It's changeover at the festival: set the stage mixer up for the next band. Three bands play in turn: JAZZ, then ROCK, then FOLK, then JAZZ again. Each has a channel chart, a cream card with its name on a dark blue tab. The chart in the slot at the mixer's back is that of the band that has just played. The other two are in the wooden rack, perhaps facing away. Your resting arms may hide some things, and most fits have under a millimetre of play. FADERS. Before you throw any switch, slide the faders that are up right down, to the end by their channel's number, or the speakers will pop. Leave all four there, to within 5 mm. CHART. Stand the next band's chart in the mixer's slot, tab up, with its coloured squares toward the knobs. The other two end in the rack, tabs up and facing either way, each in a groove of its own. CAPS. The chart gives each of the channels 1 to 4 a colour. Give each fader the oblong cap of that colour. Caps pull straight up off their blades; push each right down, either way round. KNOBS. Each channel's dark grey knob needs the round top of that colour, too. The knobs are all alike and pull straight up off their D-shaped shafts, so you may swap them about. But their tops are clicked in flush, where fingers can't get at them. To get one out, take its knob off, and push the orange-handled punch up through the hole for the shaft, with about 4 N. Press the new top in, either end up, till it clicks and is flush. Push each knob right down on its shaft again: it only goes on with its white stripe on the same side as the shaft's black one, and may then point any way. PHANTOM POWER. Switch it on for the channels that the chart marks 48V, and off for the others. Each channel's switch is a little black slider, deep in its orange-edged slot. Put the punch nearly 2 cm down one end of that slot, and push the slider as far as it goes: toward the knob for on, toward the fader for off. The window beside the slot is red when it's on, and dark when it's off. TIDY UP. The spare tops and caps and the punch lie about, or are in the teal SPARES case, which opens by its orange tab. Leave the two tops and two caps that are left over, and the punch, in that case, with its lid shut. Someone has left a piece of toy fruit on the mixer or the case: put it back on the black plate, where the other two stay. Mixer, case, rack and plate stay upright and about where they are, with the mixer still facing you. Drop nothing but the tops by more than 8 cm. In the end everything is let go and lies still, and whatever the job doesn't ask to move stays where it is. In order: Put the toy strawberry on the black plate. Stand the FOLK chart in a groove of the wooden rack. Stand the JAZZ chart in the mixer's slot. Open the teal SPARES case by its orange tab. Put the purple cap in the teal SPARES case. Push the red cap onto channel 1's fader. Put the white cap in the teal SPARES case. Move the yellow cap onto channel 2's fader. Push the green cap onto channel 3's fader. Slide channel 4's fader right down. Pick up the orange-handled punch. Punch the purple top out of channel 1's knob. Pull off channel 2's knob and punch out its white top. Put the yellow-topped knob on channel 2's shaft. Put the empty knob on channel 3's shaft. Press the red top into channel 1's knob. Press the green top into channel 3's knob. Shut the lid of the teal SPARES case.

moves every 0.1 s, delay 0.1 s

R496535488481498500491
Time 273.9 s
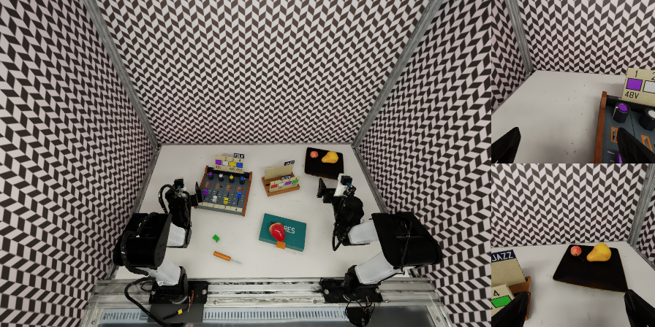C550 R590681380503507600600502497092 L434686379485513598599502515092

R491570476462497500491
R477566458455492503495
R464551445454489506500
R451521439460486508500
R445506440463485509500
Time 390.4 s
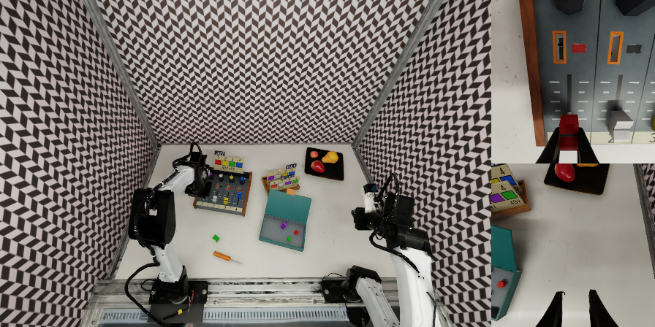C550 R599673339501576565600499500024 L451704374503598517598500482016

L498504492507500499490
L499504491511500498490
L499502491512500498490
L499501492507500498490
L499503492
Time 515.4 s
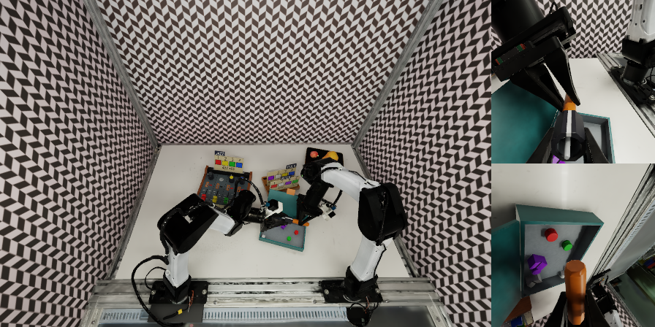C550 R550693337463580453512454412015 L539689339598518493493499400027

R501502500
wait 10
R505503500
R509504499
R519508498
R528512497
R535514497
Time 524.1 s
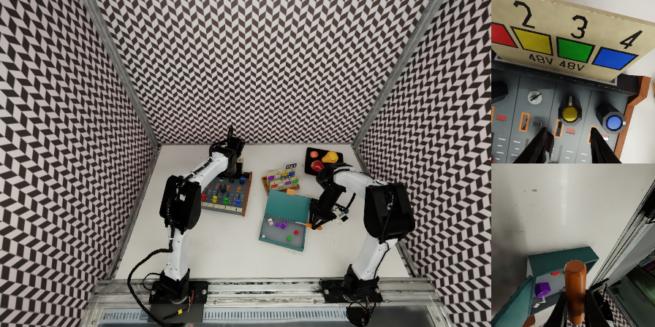C550 R564699336463580453512454412015 L482697396499594535600500502041

L499518502
L498516501
L497515500
L497514498
L497515498
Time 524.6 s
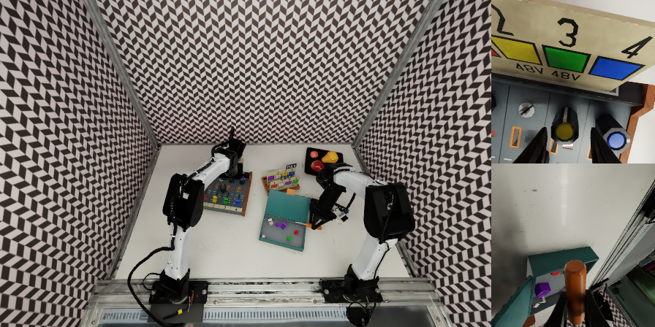C550 R564699336463580453512454412015 L483700398500593536600500500041

L496516498
L496516498
L496513496
L497510495
L497508495
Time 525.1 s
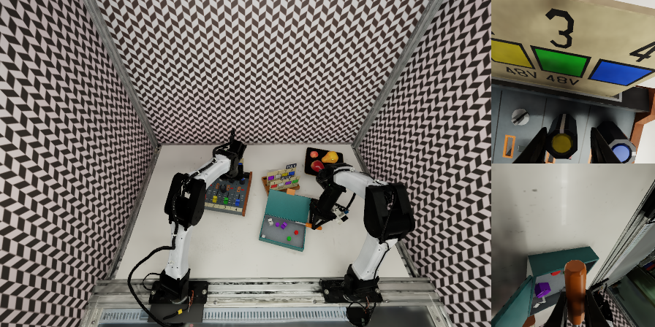C550 R564699336463580453512454412015 L483703399500593536600500500041

L496508495
L496508495
L497507495
L498504497
L499502499
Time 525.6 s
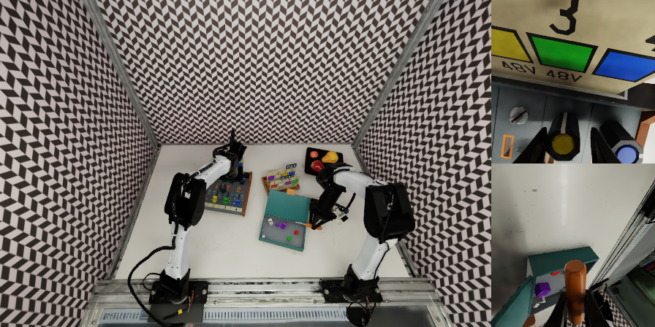C550 R564699336463580453512454412015 L482705398499594534600501500041

hold
hold
L499501500500500499460
L500501499500500499460
L502501499500501499474
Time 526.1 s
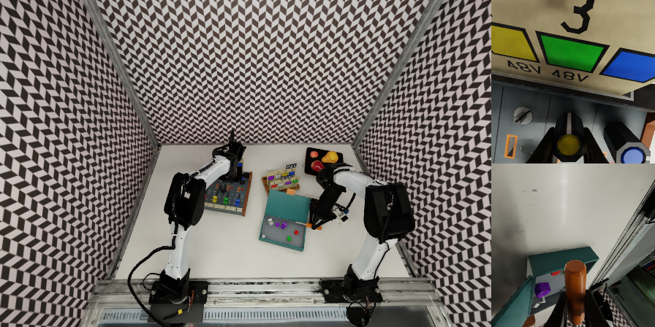C550 R564699336463580453512454412015 L482705398498594534600502501027

L503501498500501499474
L503501499500501499474
L503497500
L503493501502501498490
L503486502
L504479502
L503477500501501499490
L502476499500501499490
L502478499
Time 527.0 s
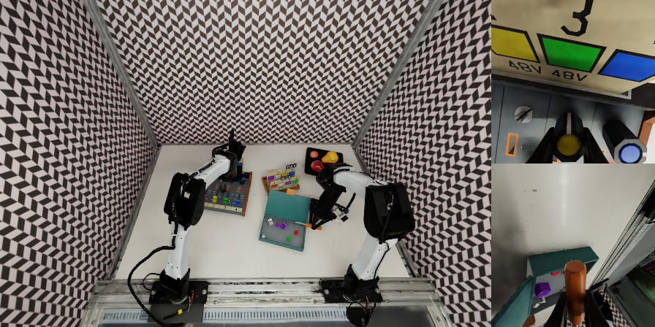C550 R564699336463580453512454412015 L482703398498594534600502500027

L502482499
L502484499
L502485499
L502485499
L502485499
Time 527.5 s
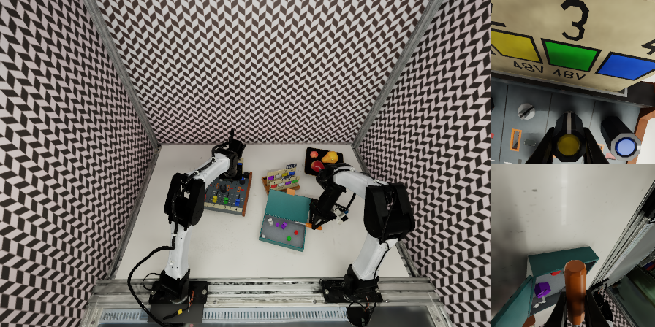C550 R564699336463580453512454412015 L482702398498594533600502500027

L502486499
L502487500
L502488502
L502490503503500499490
L502493503
